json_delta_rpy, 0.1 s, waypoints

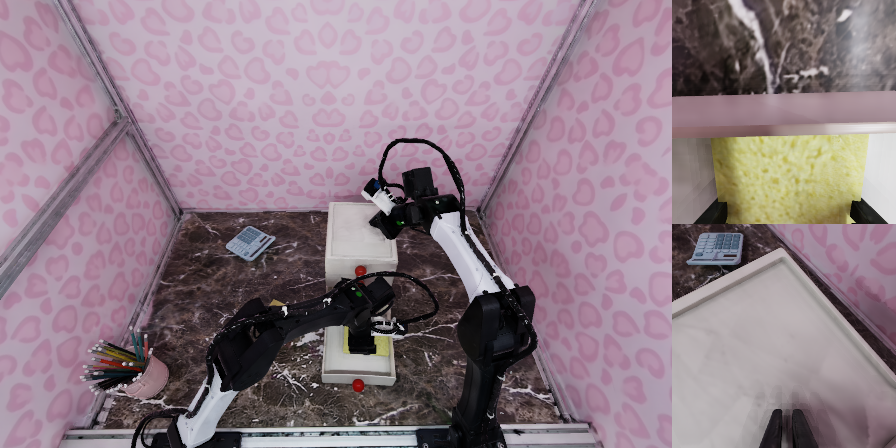R 489 -126 238, 46 55 -70, 79 -61 3, 8. L 245 -101 25, -2 -22 -98, -100 7 0, 66. Camera -78 -12 896, 65 -1 -76, -1 -100 0

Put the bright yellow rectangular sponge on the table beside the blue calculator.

{"right": {"position": {"x": -6.3, "y": -8.2, "z": -26.1}, "rotation": {"roll": -2.2, "pitch": 4.3, "yaw": -1.4}, "grip": 0.08}, "left": {"position": {"x": -1.5, "y": 2.1, "z": -3.7}, "rotation": {"roll": 0.4, "pitch": 0.3, "yaw": 0.4}, "grip": 0.59}}
